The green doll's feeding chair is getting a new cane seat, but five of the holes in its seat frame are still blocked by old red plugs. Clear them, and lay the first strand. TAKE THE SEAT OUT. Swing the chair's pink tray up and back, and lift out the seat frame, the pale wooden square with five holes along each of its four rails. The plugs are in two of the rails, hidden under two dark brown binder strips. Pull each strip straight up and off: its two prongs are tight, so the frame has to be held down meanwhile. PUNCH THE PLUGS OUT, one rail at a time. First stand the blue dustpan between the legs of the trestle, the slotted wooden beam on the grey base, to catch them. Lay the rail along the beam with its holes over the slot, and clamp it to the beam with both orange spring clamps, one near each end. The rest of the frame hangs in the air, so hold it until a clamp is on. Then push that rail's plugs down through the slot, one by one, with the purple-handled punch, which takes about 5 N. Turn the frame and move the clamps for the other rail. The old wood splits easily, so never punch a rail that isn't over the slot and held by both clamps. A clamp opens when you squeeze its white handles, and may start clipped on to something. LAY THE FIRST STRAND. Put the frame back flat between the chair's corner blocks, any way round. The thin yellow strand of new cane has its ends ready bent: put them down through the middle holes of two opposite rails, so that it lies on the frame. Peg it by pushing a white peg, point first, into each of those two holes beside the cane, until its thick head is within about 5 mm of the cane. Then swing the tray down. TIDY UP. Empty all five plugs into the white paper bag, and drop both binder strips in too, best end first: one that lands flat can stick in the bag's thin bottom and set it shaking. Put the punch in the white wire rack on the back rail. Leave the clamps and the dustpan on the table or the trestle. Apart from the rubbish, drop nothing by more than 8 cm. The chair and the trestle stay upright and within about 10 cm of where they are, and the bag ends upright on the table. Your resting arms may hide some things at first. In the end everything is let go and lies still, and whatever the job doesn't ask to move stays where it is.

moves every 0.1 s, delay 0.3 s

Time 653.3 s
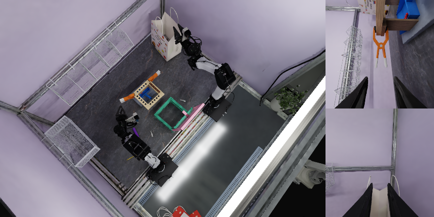C575 R523779461447462576583496556030 L431846342489506599501600494051

L500502500
L500502500
L500502500
L500502500
L501502500
L502503508501501500500
L503504516503501500500
L502503523505501501500
L501497528508502502500
L500489526509501504500
L498486522509501504500
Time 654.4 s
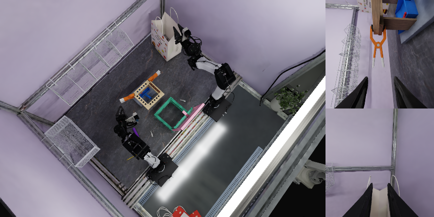C575 R523779461447462576583496556030 L432850344489508599504600492051

L498486518507500504500
L498488518506500504500
L499490517505500503500
L499491518504500503500
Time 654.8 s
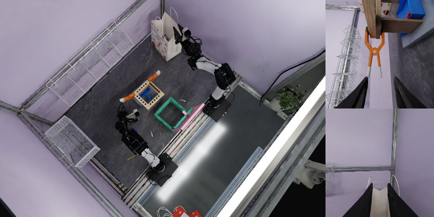C575 R523779461447462576583496556030 L432850350490503599503600497051

L501491514504501503500
L502491511503501503500
L501494507502501502500
L500495505502501502500
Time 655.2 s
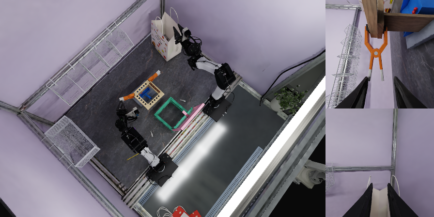C575 R523779461447462576583496556030 L431850354489501599502600499051

L500495505502501502500
L500495505502501502500
L501495505
L501497503
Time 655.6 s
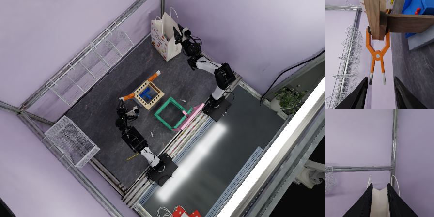C575 R523779461447462576583496556030 L432849355490500599502600500051

L501498502
hold
L500498500501500501460
L500498500501500501460
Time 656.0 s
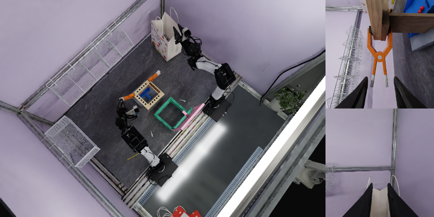C575 R523779461447462576583496556030 L432848356490499600501600501051

L500499500500500500467
L500500500500500500483
L500499500500500500484
L500500500500500500484
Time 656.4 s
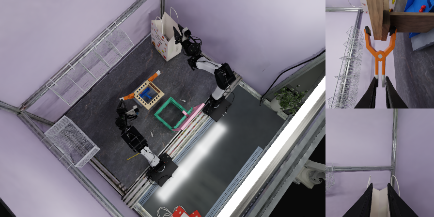C575 R523779461447462576583496556030 L431848356490499600500600501017

hold
L490500495
L479500489
L473501484498499496490
L469504480496497492490
L481510478490494479490
L493512479486492468490
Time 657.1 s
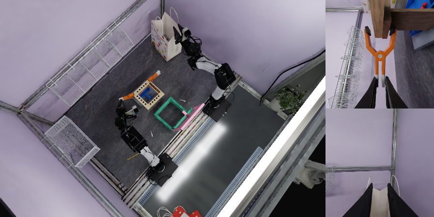C575 R523779461447462576583496556030 L427847354490497599499600502017

L501510477484489461490
L502509474482485458490
L502516472480482456490
L502526469477480453490
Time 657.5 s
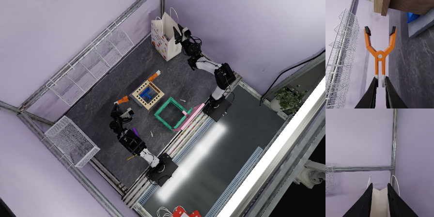C575 R523779461447462576583496556030 L423850348483511598521597493017

L503532466475478453490
L503531464475477453490
L502525464475475456490
L502520463474474458490
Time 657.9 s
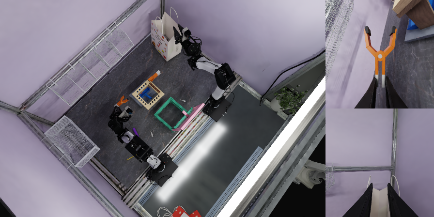C575 R523779461447462576583496556030 L425852341477541588563576482017

L506519462473473460490
L510519461471472461490
L513520458470471463490
L514522456468471463490
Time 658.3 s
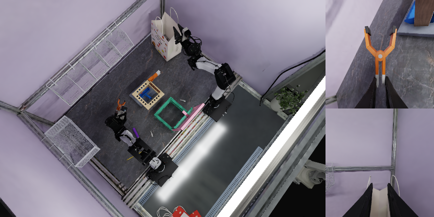C575 R523779461447462576583496556030 L424855336478565572587547484017

L515531458470475467490
L517538459472478471490
L519538466479485479490
L516531475486491486490
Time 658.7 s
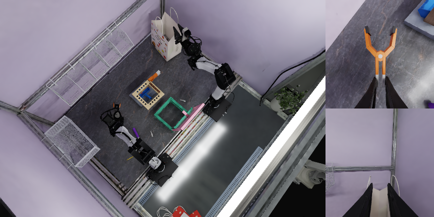C575 R523779461447462576583496556030 L423855330483586548598518502017

L511521485492495492490
L508517490495498495490
L508518491496499496490
L507519491497499496490
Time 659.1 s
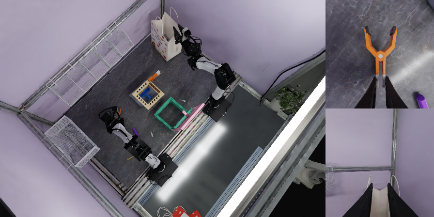C575 R523779461447462576583496556030 L425864324492594532599505512017

L507516491497499497490
L506511492498500497490
L506507493498500497490
L506507493498500497490
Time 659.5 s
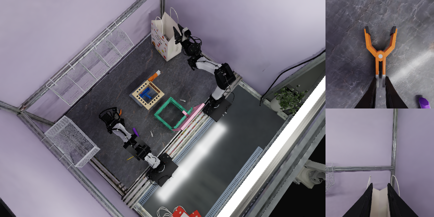C575 R523779461447462576583496556030 L425868324492595531599504513017

L507508493498500497490
L507508493498500497490
L507507493498500497490
L508507494498500497490
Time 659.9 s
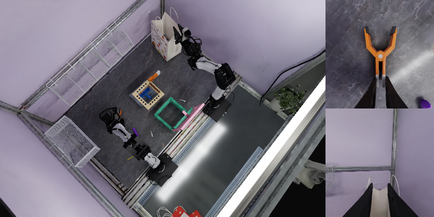C575 R523779461447462576583496556030 L425868324492595531599504513017

L507506494498500497514
L506505495498500497512
L504504495498500497538
L503504494497500497526
L502503495497500496540
L502502496497500496526
L502502496497500497515
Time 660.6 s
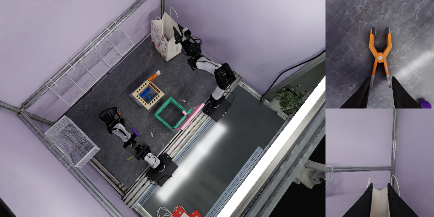C575 R523779461447462576583496556030 L425867324491594532599505513058

L501498497
L500484495
L501472492
L509459495499505499500
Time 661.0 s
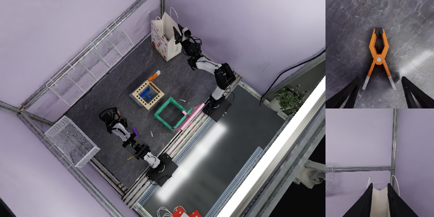C575 R523779461447462576583496556030 L425869324494595530599503513083

L516448498500510499500
L534444509499521499488
L551446517499531498488
L568452524499538496484
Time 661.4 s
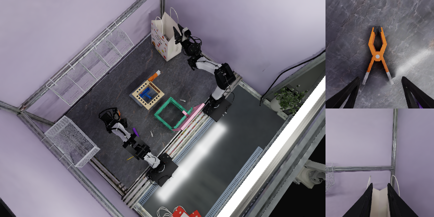C575 R523779461447462576583496556030 L426864323496596528599501512083

L575456523499540494491
L574456521503536494490
L572455520506533494494
L572455520511530493493
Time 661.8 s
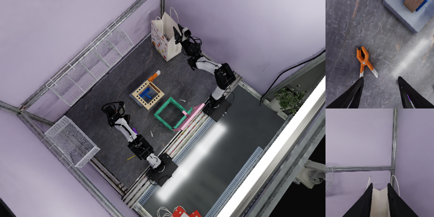C575 R523779461447462576583496556030 L441852330505596527598501480063

L571453522514528492500
L568453522516525491500
L564452523517523491500
L554457519515519492500
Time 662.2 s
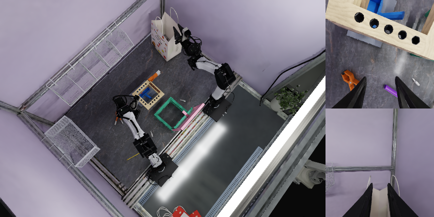C575 R523779461447462576583496556030 L461843338519594529587498451055

L545461514514516493500
L532467508511512494495
L523471505509509496495
L515474503508506497500
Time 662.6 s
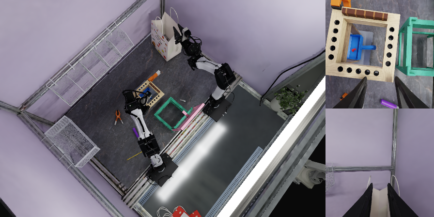C575 R523779461447462576583496556030 L477836344531588535576499435055

L510477500506505498500
L508479499505504498500
L507479499505503499500
L507480498505503499500
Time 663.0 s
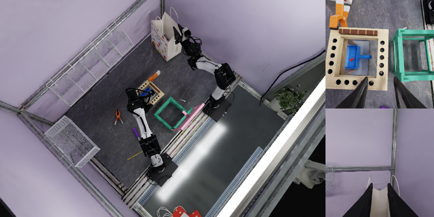C575 R523779461447462576583496556030 L481834346536586536572499431050

L507481497504503499500
L506483497504503499500
L505487498503502499500
L504494498
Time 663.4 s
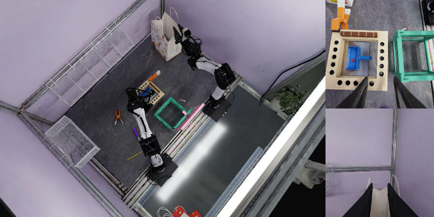C575 R523779461447462576583496556030 L481832346536585537572500430050

L502500498
L500502499
L499502500
L499502500
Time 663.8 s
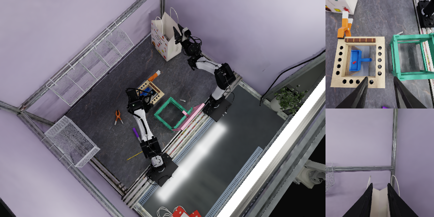C575 R523779461447462576583496556030 L482828345538584539570502429050

L499502500
L499502501
L499502501
L499502500
L499502501
L499502501
L499502500
L499502500
L499502501
L499502500
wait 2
R498512494504498491500 L504508506
R496523487508496481500 L509514512
R492538477513493470505 L513521517499499499500
R489544469518490463505 L515527519497499499500
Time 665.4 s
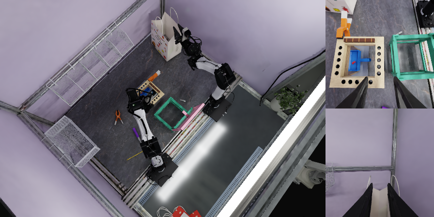C575 R523779460447462575583495556030 L483828345538584539570502429050

R488545463524487461506 L512529517497498499500
R486548461527484460500 L509527515497497500500
R484552459530481460506 L505524511498497500500
R484554457532479462500 L502521509499497501500
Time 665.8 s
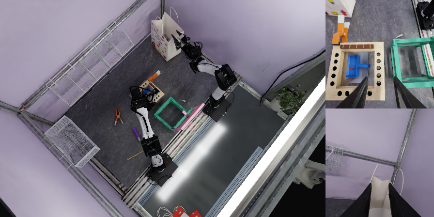C575 R520793453430474566571464561036 L488833350539583539569501428050

R484556455534476465506 L501522507499497501500
R484559455535474468500 L500522506498498501500
R483564454536471472505 L500518505498498501491
R483570452536469475500 L499514503498499501491
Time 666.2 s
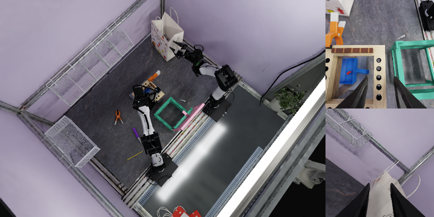C575 R515807442412489546538427556043 L490837353539583540570501429050

R485571451536467480506 L499511501498498501489
R487566449537465486505 L499510500498499501493
R490556455534468492505 L500510500498499500461
R492547458530470496500 L500510499497499500464
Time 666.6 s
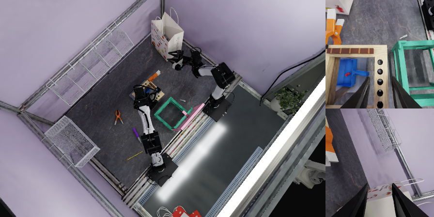C575 R509825429402506518501407535050 L490839354539583540570502429039

R495530467522477500500 L498509501498499501474
R496519476517483502500 L498509501498499501474
R498508486511489502500 L499509501498499501474
R498504492507493502500 L498509501
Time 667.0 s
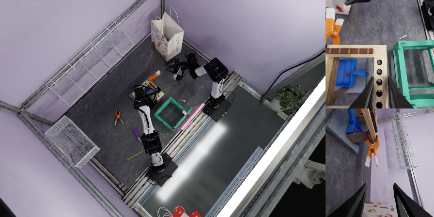C575 R504841417401513492486401508054 L490839354539583540570501429027

R499502495503496501500 L498509500
R499504496501497500500 L498509501
R499505497 L499509501
R499505497 L499509501
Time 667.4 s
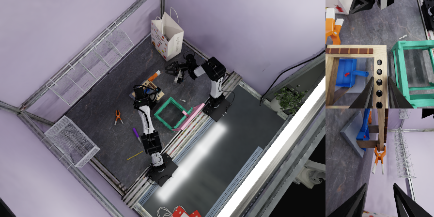C575 R504841414402512486488401498054 L490839354539583540570501429027

R499505498 L498509500
R499504498 L498509500
R500503499 L498509500
L498509501
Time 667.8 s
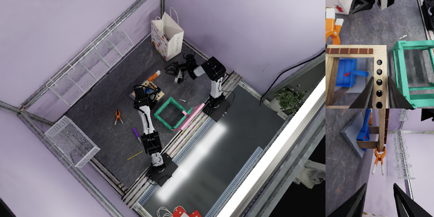C575 R503842414402512485488401497054 L490839354539583540570501429027

L498509501
L499509500
R493502500499502501500 L498509500498499501514
R485503499499503504500 L498509500498499501512
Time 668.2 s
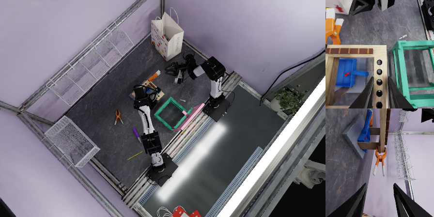C575 R503842413402512484488401497054 L490839354539583540570501429027

R479503498499504506500 L498509501498499501513
R479499500499506507500 L500504500
R485492504500506507500 L501497500
R488488506501506507500 L502495500
R489489507501506506500 L501495499
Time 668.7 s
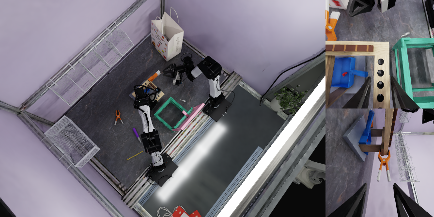C575 R498847410402511483489401499054 L490843354537585538571500430040

R492492505500505504500 L501495499
R492494504499504503500 L501495499
R493495504499504503500 L501495499
R492496504499504503500 L501496499
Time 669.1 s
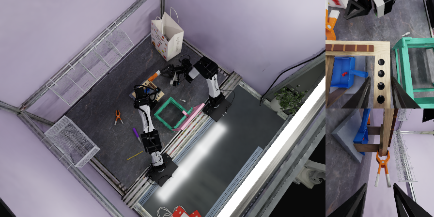C575 R494845411401506485494400498054 L490843354537585538571500430040

R492497503499504502500 L501496499501500499495
R491496503499503502500 L501496499501500499495
R492495504499503502500 L501496499
R495496505499503501500 L501496499
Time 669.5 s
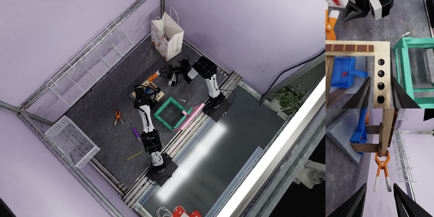C575 R492845410401505486495400498054 L490843354537585538571500430039

R498497505499504501500 L501496499
R500498505498504500500 L501498499501500500465
R500498504498503500500 L500499499500500500465
R500498503498503500500 L499500501500500500473
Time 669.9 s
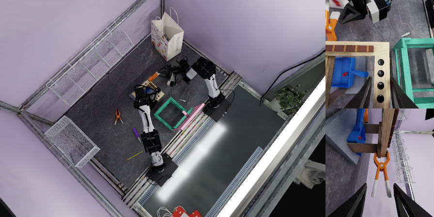C575 R490844411401505486496400497054 L490842354538584539571501430036

R500498503498503500500 L499500501500500500473
R500498503 L500500501500500500473
R501498502
R501498501
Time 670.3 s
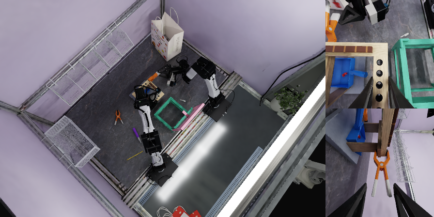C575 R490844411401505487496400498054 L490842354538584539571500429028

R501498500
R501498499
R501498499
R501498499
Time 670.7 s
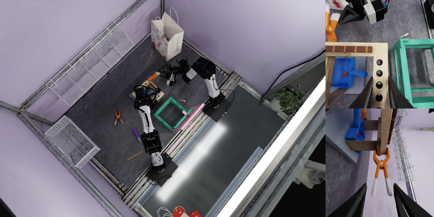C575 R490844412401505489495400500054 L490842354538584539571500429028

R501497499
R500497499
R500497499
hold
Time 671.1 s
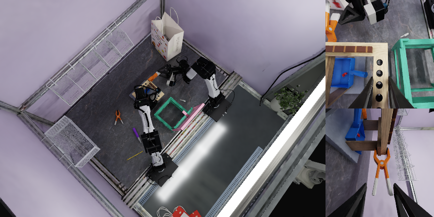C575 R490845412401505489495400500054 L490842354538584539571500429028

hold
hold
hold
R500500500501499501460
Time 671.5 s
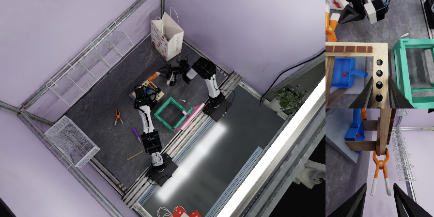C575 R490844412401505489495400500054 L490842354538584539571500429028

R500500500501499501460
R500500500501500501464
R500500501501500500482
R500500501500500500484
R500501500500500500484
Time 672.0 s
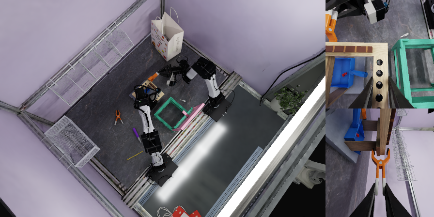C575 R490844412401504489496400499018 L490842354538584539571500429028

R500501501500500500484
R507501508
R514501514
R519501518
R520501519
R515501512
R512502507
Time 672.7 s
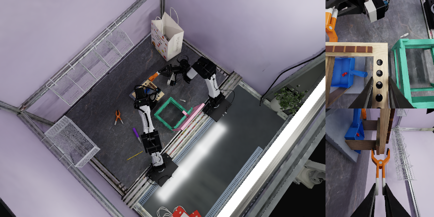C575 R493844415401504490496400499017 L490842354538584538571500429028

R510502505
R509502505
R509502507
R507502506
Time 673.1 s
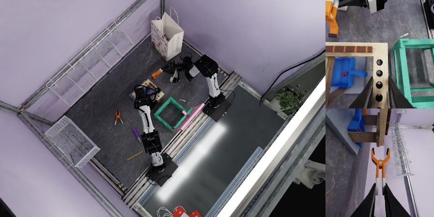C575 R497843418401504490496400498017 L490842354538584538571500429028

R507503506
R507502507
R506503506
R504502505
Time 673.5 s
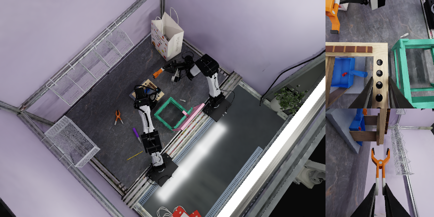C575 R500843420401504489497400498017 L490842354538584539571500429028

R502502503
R501503502
R501503503
R500502503
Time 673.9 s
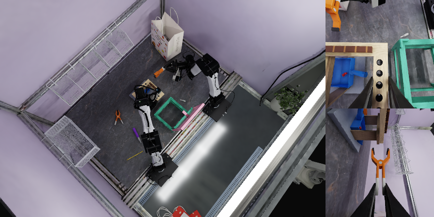C575 R501843421401504489497400498018 L490842354538584539571500429028

R500502503
R500503502
R500504501
R500503501
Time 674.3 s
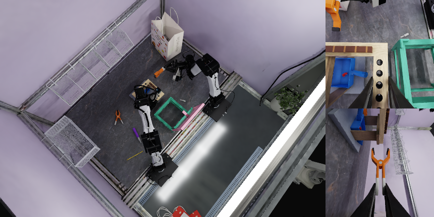C575 R501843421401503489497400498018 L490842354538584539571500429028

hold
hold
hold
L500495500
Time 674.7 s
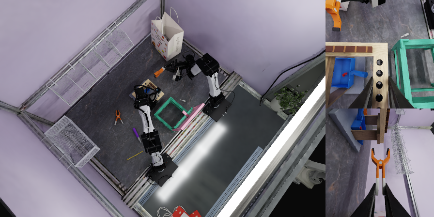C575 R501844421401504489497400499018 L490842354538584539571500429028

L499489499
L499478501500498500490
L500469500499496500490
L499476506498485500490
L497486510497475499490
L497496513496467499490
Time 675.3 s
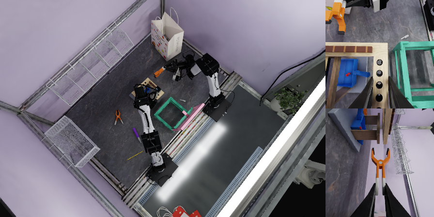C575 R501844421401504489496400499018 L490837356538583541572502430028

L495495518499463500490
L492493520501460501490
L488489522502458501490
L485487524503457502490
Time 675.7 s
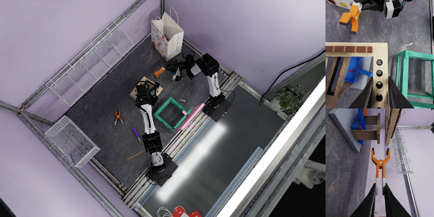C575 R501844421401504489496400499018 L491837360528585544586498449028

L483487525504456502490
L483488527504456503490
L482491529504456503490
L482496527503456503490
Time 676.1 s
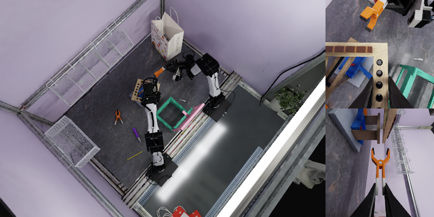C575 R501844421401504489496400499018 L491836367510587549599498483028

L481498523501455503490
L480499518500455503490
L480499515499455503490
L480501508498458503490
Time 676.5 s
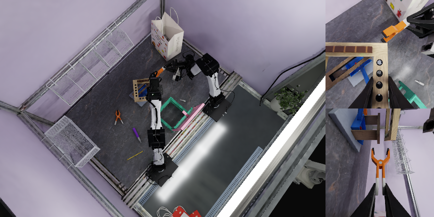C575 R501844421401504489496400499018 L491835380488585551597498525028

L481503504496460504490
L482505495495468504490
L484505489494475505490
L485506480492484505490
